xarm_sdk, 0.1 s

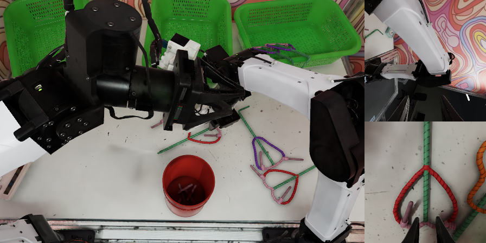R 311 -90 32, -8 19 -98, 87 48 2, 22. L 182 -65 371, 0 -97 -22, 15 -22 96, 38. Camera -16 15 690, 45 -3 -89, -1 -100 3
right.set_servo_cartesian([311.5, -89.5, 31.5, 178.7, -11.8, 119.2])
right.set_gripper_position(203)
left.set_servo_cartesian([181.7, -65.3, 371.1, 103.1, 8.4, 1.9])
left.set_gripper_position(356)

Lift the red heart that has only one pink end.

right.set_servo_cartesian([310.8, -89.4, 16.2, 180.6, -11.7, 117.8])
right.set_gripper_position(211)
left.set_servo_cartesian([181.7, -65.1, 371.1, 103.1, 8.4, 2.0])
left.set_gripper_position(360)
